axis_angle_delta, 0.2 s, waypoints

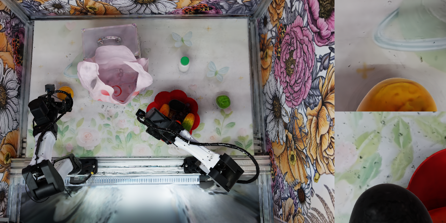R 188 -65 107, 22 36 -91, 85 -53 0, 54. L 327 370 94, 77 -3 -63, -7 -100 -4, 94. Camera 36 -125 1410, 16 0 -99, -1 -100 0

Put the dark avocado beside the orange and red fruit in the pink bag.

right position: 1.4 0.6 7.4; rotation: 0.61 -0.33 -0.72 3.2; gripper: 1.3
left position: -4.1 1.5 4.8; rotation: -0.18 -0.18 0.97 10.5; gripper: 9.4
